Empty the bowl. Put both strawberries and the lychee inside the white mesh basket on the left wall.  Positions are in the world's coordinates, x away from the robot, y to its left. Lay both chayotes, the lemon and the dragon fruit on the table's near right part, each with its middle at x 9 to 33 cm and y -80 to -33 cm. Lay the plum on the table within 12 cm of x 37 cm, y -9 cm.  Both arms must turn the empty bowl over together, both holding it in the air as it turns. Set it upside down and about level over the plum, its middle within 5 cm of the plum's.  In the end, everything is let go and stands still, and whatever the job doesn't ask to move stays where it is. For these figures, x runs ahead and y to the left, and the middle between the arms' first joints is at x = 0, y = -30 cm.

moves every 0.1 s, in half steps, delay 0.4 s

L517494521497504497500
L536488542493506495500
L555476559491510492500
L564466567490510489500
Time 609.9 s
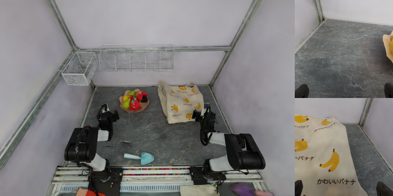C550 R600691379527531591596490475096 L425696382474536590596502527097

L561474559486508487500
L564484549481506488500
L569490541479506489500
L571488537479506489500
L573484532481506489495
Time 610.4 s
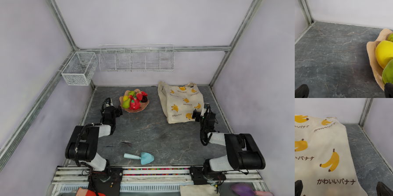C550 R600691379527531591596490475096 L435690392482540590598500520097

L573482527480504491495
L573484523480504491500
L577484518478504490490
L578484512477504492491
L577484508477504492495
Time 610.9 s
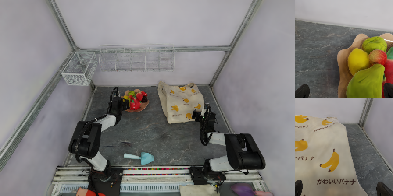C550 R600691379527531591596490475096 L450686400491549586599495513092

L576486500478504495491
L567490496480502496491
L556494492481500498495
L544496493484500497500
L531496494487498499500
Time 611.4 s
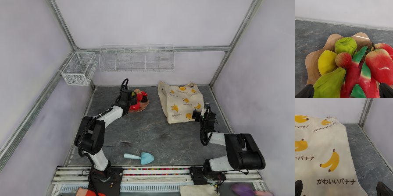C550 R600691379527531591596490475096 L466681404498558582599492508081

L524496495491498500495
L523494497494498499495
L522492499494498499500
L520488500
L519486502
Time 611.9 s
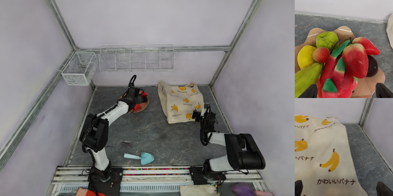C550 R600691379527531591596490475096 L477680403502565576599491505073

L517488501496498498500
L519488502
L512490503
L508490501
L506492502
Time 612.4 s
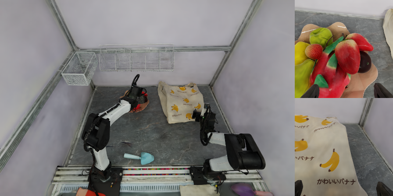C550 R600691379527531591596490475096 L481680402503568573599491504070

L505490504
L504490506
L504488506
L502490505
L501494503
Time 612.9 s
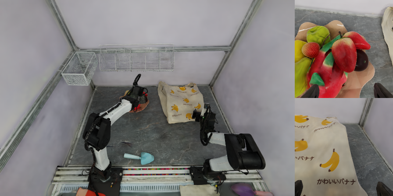C550 R600691379527531591596490475096 L482680401503569572599491504070

hold
hold
hold
hold
hold
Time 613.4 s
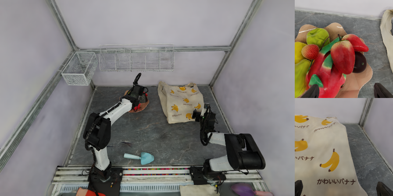C550 R600691379527531591596490475096 L483678402503568573599490505070

hold
L500506511499500502500
L499512523497498501500
L497528542497496503500
L494544554495494502500
L491552555494494504500
L485550550494492504500
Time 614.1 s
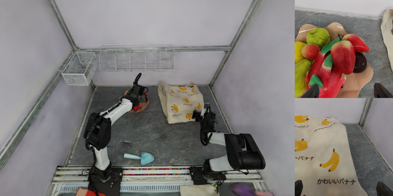C550 R600691379527531591596490475096 L483679403503569573599490506070

L482538540497494503500
L486526533497494501500
L485520529
L487518525
L485518520
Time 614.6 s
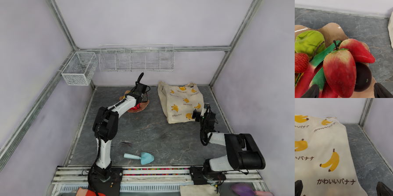C550 R600691379527531591596490475096 L485688412500571570599493508070

L487514516497496501500
L488512519
L490510518
L487516516
L484514511
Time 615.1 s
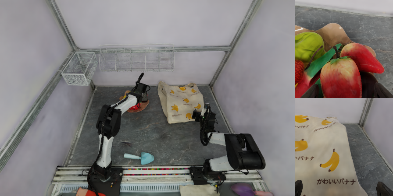C550 R600691379527531591596490475096 L484693417498573569599494510070

L485512509
L488508508
L489506506500498500495
L489506506500498500495
L489504506500498500494
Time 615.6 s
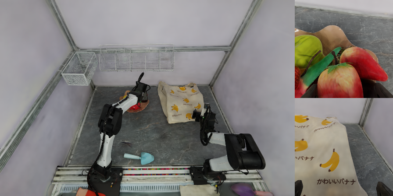C550 R600691379527531591596490475096 L484694419497573569599494511070

L489504506500498500494
L489504506500498500494
L491502505500498500494
L495502502500500500494
L499500502500500500494
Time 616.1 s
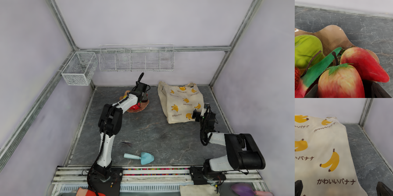C550 R600691379527531591596490475096 L484694419497573569599494511062

L502498501500500500494
L502498501500500500494
L502498501500500500494
L501500498500500500494
L501500498500500500494
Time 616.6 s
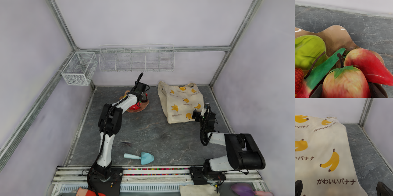C550 R600691379527531591596490475096 L482695420496573568599494512050

L501502498500500500494
L501502498500500500495
L501502498500500500495
L501502498500500500507
hold
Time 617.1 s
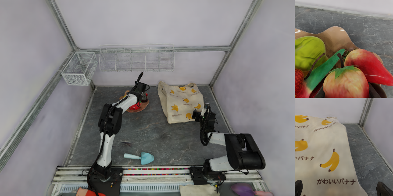C550 R600691379527531591596490475096 L483695420496573569599494512044

hold
hold
L500482491503502499500
L501462483505502498500
L500424470511504494500
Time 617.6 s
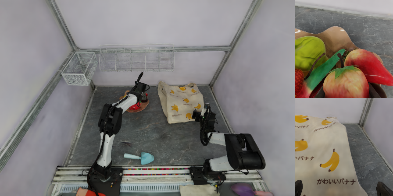C550 R600691379527531591596490475096 L483695420496573569599494512044

L500382461519504491500
L482346472524504491500
L467332486526504491500
L445346502520504494500
L424366510513504499500
L409372515512504503500
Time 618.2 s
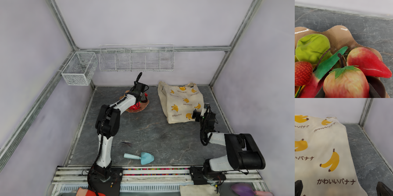C550 R600691379527531591596490475096 L481686416498570572599491512044

L409370508514506504500
L415364496513508506500
L419358491515510505500
L418356484517510507500
L415360476517510507500
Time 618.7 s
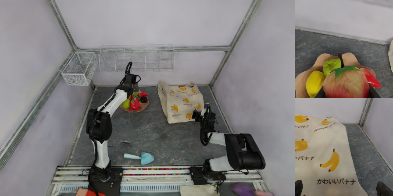C550 R600691379527531591596490475096 L468666420497563578598488513044

L417364466516510509500
L419364460516510509500
L422364453517510512500
L425364448519510512500
L427368438518508514500
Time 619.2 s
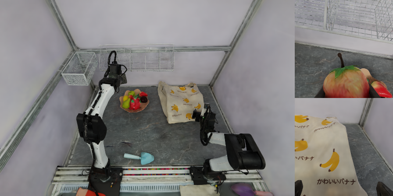C550 R600691379527531591596490475096 L449646421494557582599490513044

L429368432518508514500
L444382434516508513500
L459396439514510513500
L484430452509510508500
L502454466506510507500
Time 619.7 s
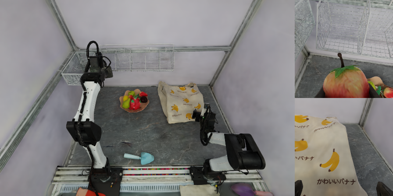C550 R600691379527531591596490475096 L431626416490549586599495514044

L511468474505510504500
L511468479507510503500
L511464481507508503500
L509464480507508503500
L506466481508506501500
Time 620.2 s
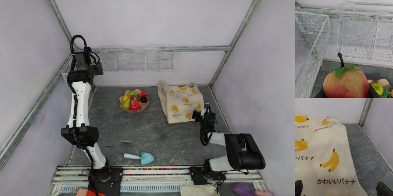C550 R600691379527531591596490475096 L422615410488545588599499514044

L504472486508504501500
L501480492
L499494502
L499504508
L498508510
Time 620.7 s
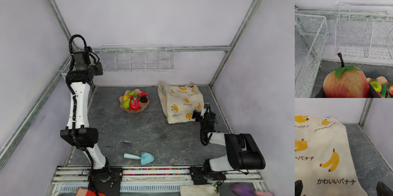C550 R600691379527531591596490475096 L424612408491544589599500510044

L498508510
L498506510
L498508510
L499508508
L497510507
L497512507
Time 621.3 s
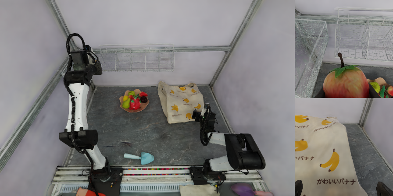C550 R600691379527531591596490475096 L424609406491542591600500509044

L498512506
L498510504
L499508502
L500504500
hold
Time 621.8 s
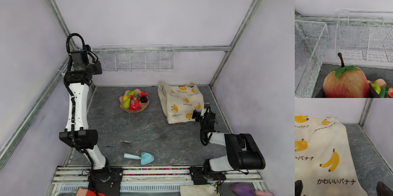C550 R600691379527531591596490475096 L424609407491541591600500509044

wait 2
L472500510500494500500
L443498521502488501500
L446494520502488501500
L439486519504486500500
L439478515508486501500
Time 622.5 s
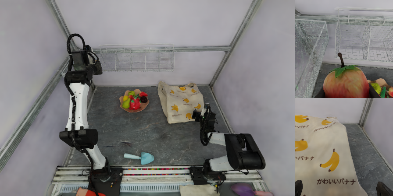C550 R600691379527531591596490475096 L423610408491542590600500510044

L425474513510484502500
L436482507506486501500
L435482509506486501500
L434482511508486501500
L422482508507484503500
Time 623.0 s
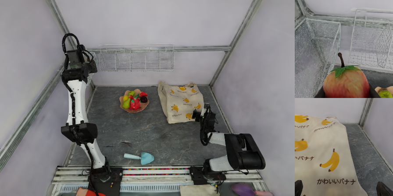C550 R600691379527531591596490475096 L409612413482541589598500520044

L437488503506488502500
L447498505502490501500
L459508504500492500500
L463510506498492499500
L466512503498492499500
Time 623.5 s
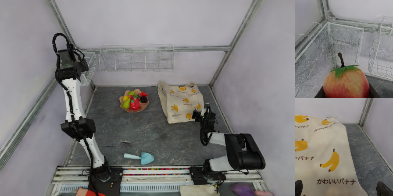C550 R600691379527531591596490475096 L395612416473539588596500529044

L477512503498494499500
L487512499496496498500
L492512499
L493516501496498498500
L490520502494498498500
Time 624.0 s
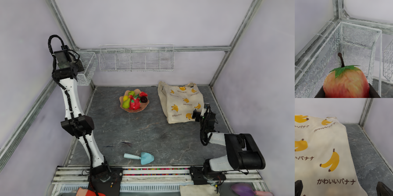C550 R600691379527531591596490475096 L386616418469540586594501534044

L493508501
L493508501496498498500
L496504498
L497500497
L499496493
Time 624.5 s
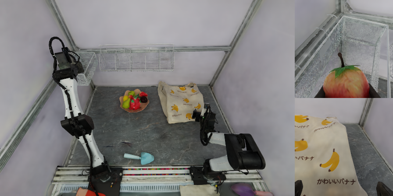C550 R600691379527531591596490475096 L384620419468542585594501535044

L500494491500498500524
L500494491500500500524
L500494491500500500514
L501492492
L503492493
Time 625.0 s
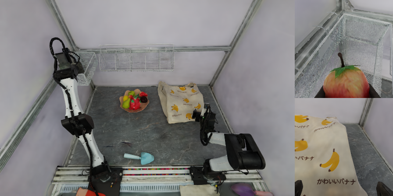C550 R600691379527531591596490475096 L384621420468543584594501535049

L505492493
L505488493
L505486493
L505486493
L504488495
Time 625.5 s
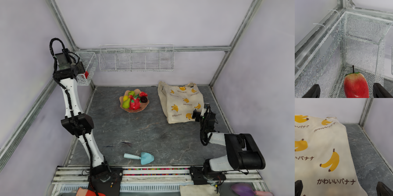C550 R600691379527531591596490475096 L383622420468544584593501535067

L503490497
hold
hold
hold
L508470492506500502500
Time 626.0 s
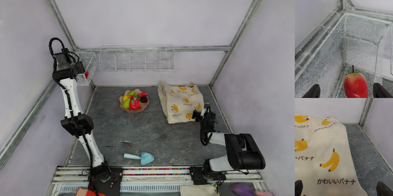C550 R600691379527531591596490475096 L383621419468543584593501535067

L515442485512502503500
L544440480510506502500
L570454480506512502500
L590476478496516498500
L572492490494512498500
L568508490491512496500
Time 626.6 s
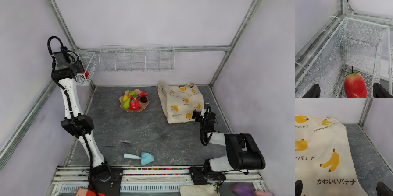C550 R600691379527531591596490475096 L384616418467540585594501535067

L567520486488512497500
L579520478486516496500
L567510481490512498500
L570514485489514500500
L570534485483516499500
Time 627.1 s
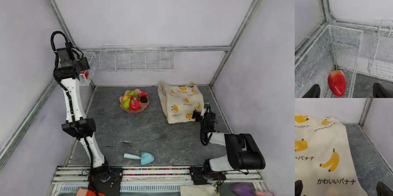C550 R600691379527531591596490475096 L398610414475540588596501527067

L580552482476520500500
L561544490480516502500
L554556495478518506500
L551570498474522509500
L550578500472522510500
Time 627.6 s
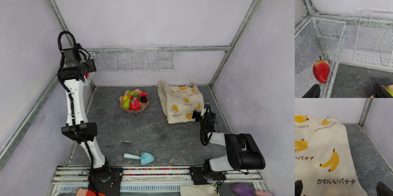C550 R600691379527531591596490475096 L413611409484546587599501517067

L553586503471526511500
L551592507471528511500
L544596510471526511500
L543598508471528511505
L544602508470530513505
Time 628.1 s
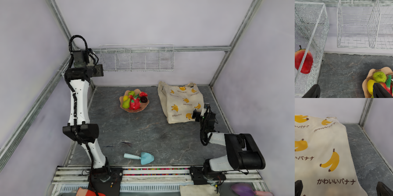C550 R600691379527531591596490475096 L422619408492555583600505507067

L542608509470528513500
L545612507468530512500
L545622507467532512500
L541618505467530510500
L543624501466532509500
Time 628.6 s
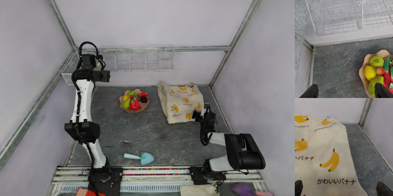C550 R600691379527531591596490475096 L430633408501567574599512489072

L545628496466532509500
L544620493467530510500
L547622488466532509500
L547622483466534509500
L541618481466532507500
